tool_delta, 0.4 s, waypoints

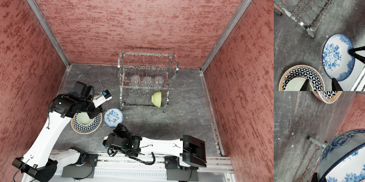R -78 838 259, -30 56 77, -43 -80 41, 4. L -168 713 314, 41 86 31, 54 4 -84, 29. Camera 991, 2 86 51, 100 -3 0

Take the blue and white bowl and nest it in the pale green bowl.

R489495502500492496496 L502497506500500500501
